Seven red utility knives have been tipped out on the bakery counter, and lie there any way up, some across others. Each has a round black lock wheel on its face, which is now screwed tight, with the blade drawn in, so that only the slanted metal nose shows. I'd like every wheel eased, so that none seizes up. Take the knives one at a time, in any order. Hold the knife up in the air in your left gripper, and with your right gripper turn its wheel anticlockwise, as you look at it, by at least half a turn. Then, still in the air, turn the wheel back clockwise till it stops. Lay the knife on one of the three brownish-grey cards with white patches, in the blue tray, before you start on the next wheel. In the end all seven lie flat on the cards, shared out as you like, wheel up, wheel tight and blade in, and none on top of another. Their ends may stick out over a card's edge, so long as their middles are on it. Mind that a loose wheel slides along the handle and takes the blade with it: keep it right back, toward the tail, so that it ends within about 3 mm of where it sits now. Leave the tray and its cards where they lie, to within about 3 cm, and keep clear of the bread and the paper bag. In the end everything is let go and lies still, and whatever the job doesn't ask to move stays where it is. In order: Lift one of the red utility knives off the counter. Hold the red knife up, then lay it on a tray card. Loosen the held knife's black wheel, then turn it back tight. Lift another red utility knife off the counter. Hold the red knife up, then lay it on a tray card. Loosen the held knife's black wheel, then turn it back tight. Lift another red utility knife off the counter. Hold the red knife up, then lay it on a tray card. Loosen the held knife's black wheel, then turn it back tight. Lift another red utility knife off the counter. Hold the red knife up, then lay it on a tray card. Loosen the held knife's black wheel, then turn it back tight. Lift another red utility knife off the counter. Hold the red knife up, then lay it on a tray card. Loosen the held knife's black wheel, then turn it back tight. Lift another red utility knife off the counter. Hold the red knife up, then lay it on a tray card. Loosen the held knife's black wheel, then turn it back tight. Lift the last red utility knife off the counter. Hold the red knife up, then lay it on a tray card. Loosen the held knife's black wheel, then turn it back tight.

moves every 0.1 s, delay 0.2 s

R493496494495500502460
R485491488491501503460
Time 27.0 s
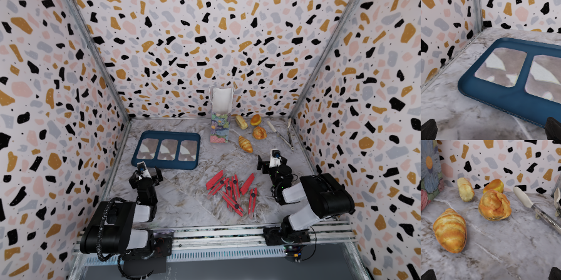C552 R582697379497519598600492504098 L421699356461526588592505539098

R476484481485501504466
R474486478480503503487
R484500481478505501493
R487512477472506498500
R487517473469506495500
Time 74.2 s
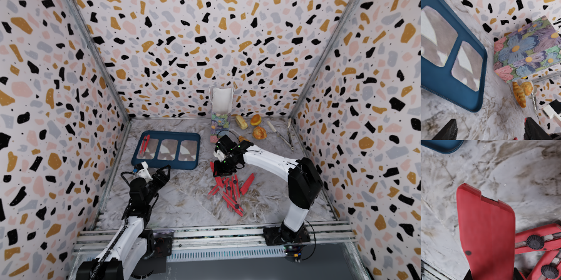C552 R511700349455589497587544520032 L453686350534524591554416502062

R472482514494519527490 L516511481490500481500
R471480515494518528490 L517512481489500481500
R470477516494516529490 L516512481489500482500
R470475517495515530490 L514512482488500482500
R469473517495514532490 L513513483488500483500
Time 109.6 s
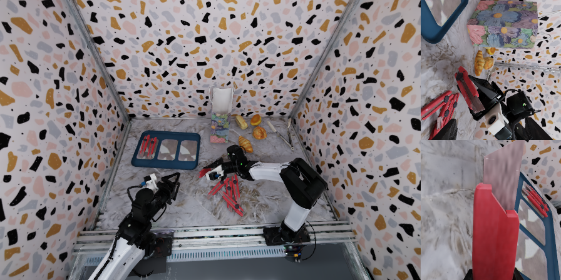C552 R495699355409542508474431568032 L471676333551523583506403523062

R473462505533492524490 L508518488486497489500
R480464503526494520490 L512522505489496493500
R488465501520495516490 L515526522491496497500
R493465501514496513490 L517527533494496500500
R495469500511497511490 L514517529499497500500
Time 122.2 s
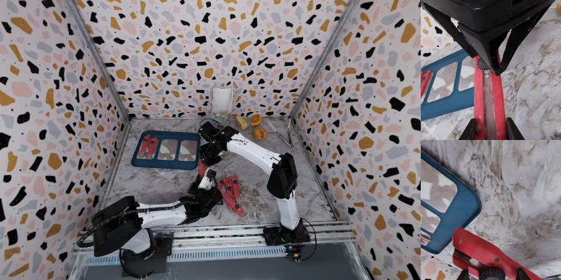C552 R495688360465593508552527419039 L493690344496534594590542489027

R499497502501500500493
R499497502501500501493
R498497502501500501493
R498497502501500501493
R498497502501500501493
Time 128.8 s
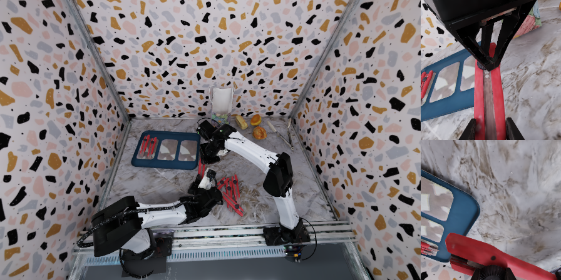C552 R495688361467594505539519410021 L492690344495533594589543490027

R496496506503500503500 L502500500
R496497506503500502500 L503500500
R496497506503500502500 L503500500
R497497506503500502500 L503500500
R497497506503500502500 L503500500
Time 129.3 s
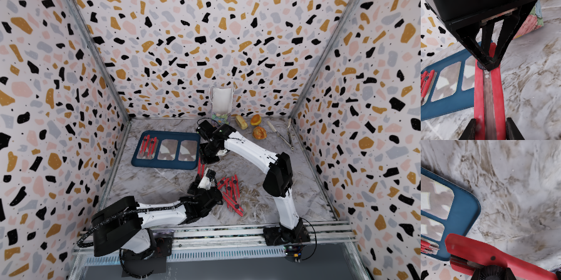C552 R494687361466594505539519410021 L492689344494533594589544491027

R497497506503500502500 L503500500
R497497506503500502500 L504500500
R498497506503500502500 L504500500
R498497506503500501500 L504500500
R498497506503500501500 L504500500
R498497506503500501500 L504500500
R498497506503500501500 L504500500
R498498505503500501500 L504500500
R498497506503500501500 L504500500
R498497505502503502539 L504500500
R497497505501505502539 L504500500
R501499500499504500523 L504500500
R506503492496501497500 L503499500
R506503491496499496500 L503499500
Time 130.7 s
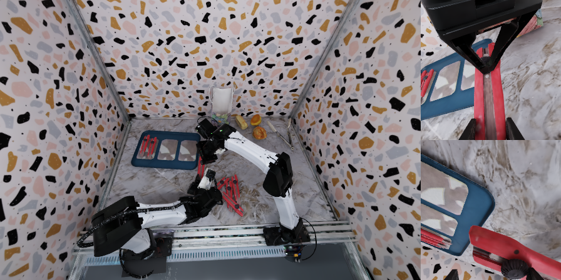C552 R491686364462592511533524409060 L492690344494533594590543490027

R506502490497498496500 L503499500
R507501487497498496500 L503499500
R508500484497498496500 L503500500
R512491483497497496500 L503500500
R516482483497497496500 L503500500
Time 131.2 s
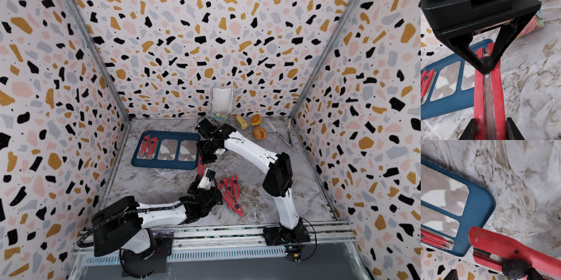C552 R491686364462592511531524408060 L492690344494533594590543491027

R521470482497497496500 L503500500
R524460479497496496500
R538469484497496495500 L488504509499499497490
R561494481491496489500 L467502524502491493490
R572518477487495485500 L454502534503488489490
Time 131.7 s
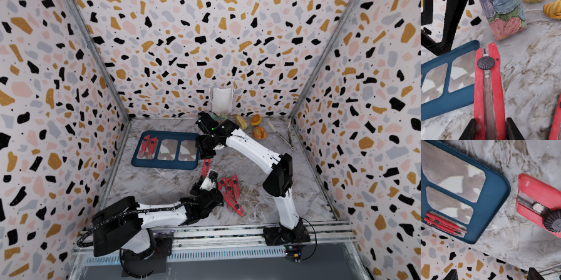C552 R488672368453586519527535410061 L498691342505537593590539480027

R570531474485494483500 L453497538504487486490
R563535469485492484500 L458491538506489483490
R547529464486491486500 L471487529507491486490
R539531457486488483500 L471488528507492488490
R534535451487486480500 L468489531507493489490
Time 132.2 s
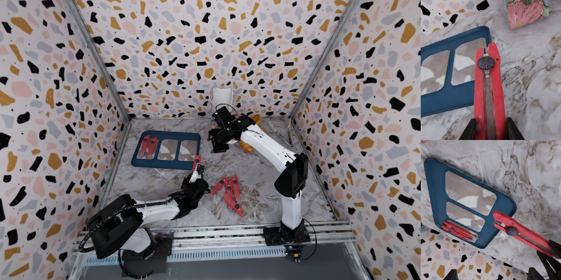C552 R506674374457588522525535409061 L482698354501542591595528486027

R535544445486484477500 L459492536506491489490
R535539448486486478500 L465492528506491492490
R531528452486488481500 L479492518506493495490
R530522455487490483500 L477494520505494495490
R531524453487490482500 L466497528505493495490
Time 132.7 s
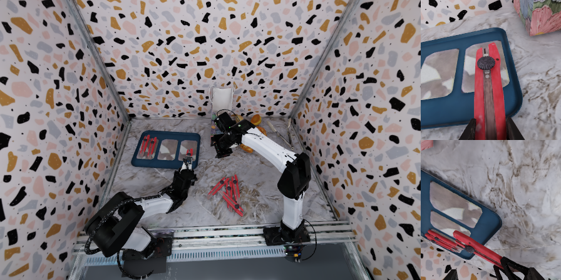C552 R508681371462590519535533412061 L475698362504542591598517488027

R531528450486490481500 L454499536504491494490
R530525451485490481500 L463496528505492495490
R531525452485490481500 L468492529506494495490
R533526452486490481500 L467489533508494495490
R533529450485490480500 L460490540508494495490
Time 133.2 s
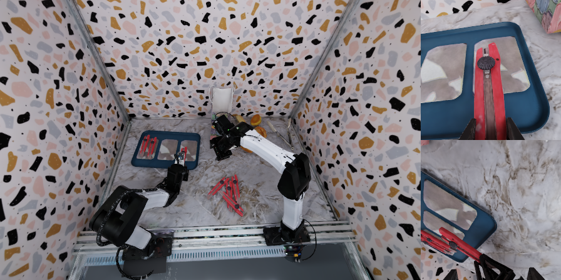C552 R508683370464591519539533414061 L466703368505545589599512489027

R533528451485491481500 L465485535509493497490
R533525451485491481500 L468481536510494497490
R534526452485491481500 L466481538510495497490
R535527450485490480500 L459485543509494497490
R534524451485491481500 L461485535508493499490
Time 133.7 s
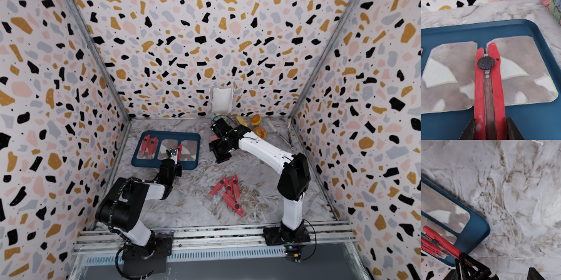C552 R508687368467593518543532416061 L457706377508547588599506488027

R535524451485490481500 L463485534508494499490
R535524451486490480500 L463486536508495500490
R536526450485490479500 L456490541508495500490
R536523452485491480500 L459489533507493500490
R536523452485491480500 L460489532507494501490
